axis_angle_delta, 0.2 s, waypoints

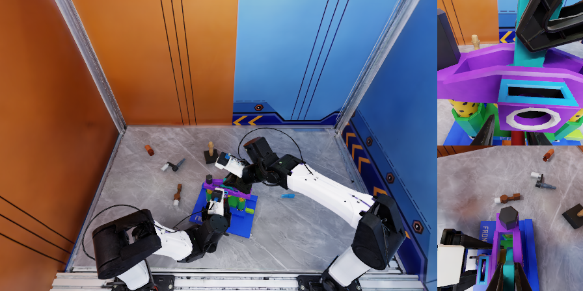R 288 27 196, 20 69 -70, 96 -28 0, 10. L 265 47 107, 94 -23 -24, -23 -97 3, 37. Camera -135 49 872, 66 1 -75, 1 -100 -1

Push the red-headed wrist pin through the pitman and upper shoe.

right gripper: 0.0
left position: -1.0 0.2 -1.4; rotation: 0.74 0.60 -0.30 3.4; gripper: 3.7
